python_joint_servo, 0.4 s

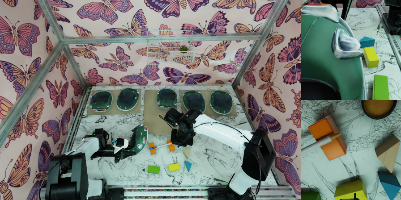R joints 46 97 78 -68 -1 58, 216 -72 118, 1 6 -100, -21 -98 -6, 11. L joints 5 79 32 -52 76 100, 175 154 134, 5 -97 -23, -100 -4 -1, 21. Camera -116 61 883, 63 1 -77, -1 -100 -2
right.servo_j([0.811, 1.701, 1.361, -1.181, -0.022, 1.019])
right.gripper.move(0.011)
left.servo_j([0.082, 1.385, 0.561, -0.913, 1.327, 1.749])
left.gripper.move(0.021)

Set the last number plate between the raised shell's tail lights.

right.servo_j([0.903, 1.710, 1.592, -1.255, -0.108, 1.073])
right.gripper.move(0.000)
left.servo_j([-0.019, 1.424, 0.545, -0.891, 1.328, 1.770])
left.gripper.move(0.000)
